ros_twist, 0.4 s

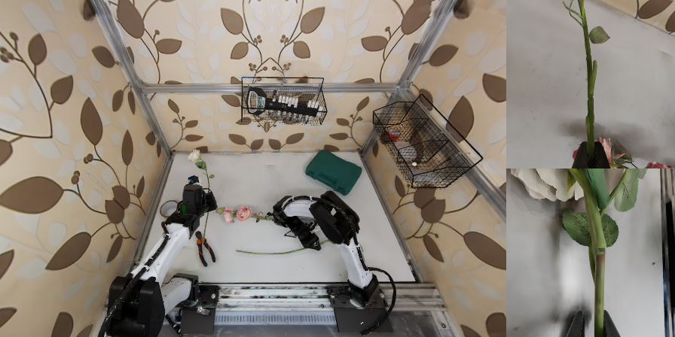R 181 -195 17, -35 -66 -66, -81 -13 56, 11. L 334 255 158, 76 -13 -64, 13 -93 34, 2. Camera -126 65 905, 64 1 -77, 0 -100 -1

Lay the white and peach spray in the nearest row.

right_twist: {linear: {x: 0.027, y: 0.010, z: 0.062}, angular: {x: 0.04, y: -0.09, z: 0.16}}
right_gripper: {position: 0.027}
left_twist: {linear: {x: 0.044, y: -0.101, z: -0.016}, angular: {x: -0.03, y: 0.00, z: -0.91}}
left_gripper: {position: 0.000}
